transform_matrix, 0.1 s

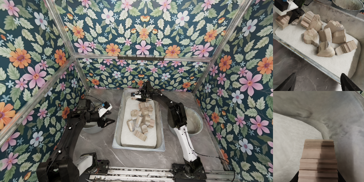R 528 47 101, 35 61 -71, 87 7 49, 38. L 246 210 222, 37 -74 -57, -86 -50 10, 72. Camera -118 34 865, 69 2 -72, 4 -100 1
right matrix: -0.349 0.870 0.347 0.528 0.788 0.072 0.611 0.047 0.507 0.487 -0.711 0.101; gripper: 0.038
left matrix: 0.356 -0.860 0.365 0.246 -0.455 -0.501 -0.736 0.210 0.816 0.096 -0.570 0.222; gripper: 0.072

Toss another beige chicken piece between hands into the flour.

right gripper: 0.054
left matrix: 0.310 -0.871 0.382 0.237 -0.483 -0.490 -0.725 0.218 0.819 0.040 -0.572 0.219; gripper: 0.073
